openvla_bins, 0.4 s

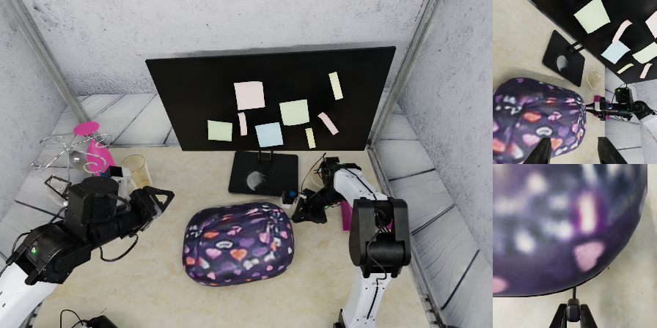R 162 172 916, -55 57 61, -4 -75 66, 9. L -193 85 666, 48 -22 85, 64 -57 -51, 39. Camera 888, -3 -65 -76

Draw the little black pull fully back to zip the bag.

129 130 125 127 128 129 116 128 128 128 128 128 128 116
